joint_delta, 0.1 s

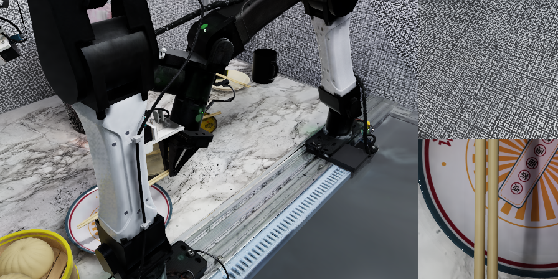R joints 72 113 87 -41 -8 -16, 126 142 97, 1 41 -91, 100 -2 0, 9. L joints 1 89 98 -63 -35 105, 367 412 326, 48 59 -65, -86 20 -46, 34. Camera -282 464 516, 57 -60 -57, -72 -69 0

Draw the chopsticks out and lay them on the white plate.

R500501497508498500491 L500500500498499499499
